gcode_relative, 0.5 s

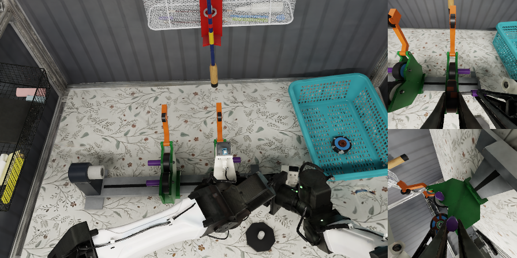R 313 -101 119, 54 77 -33, -50 -2 -87, 17. L 308 -25 182, 76 3 -65, 3 -100 -1, 18. Camera -16 -7 924, 53 7 -85, 2 -100 -7

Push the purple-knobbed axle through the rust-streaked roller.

T1 G91 G1 X-0.2 Y0.5 Z0.1 A0.0 B0.0 C0.0 S13.6
T2 G91 G1 X0.0 Y0.0 Z0.0 A0.0 B0.0 C0.0 S14.7
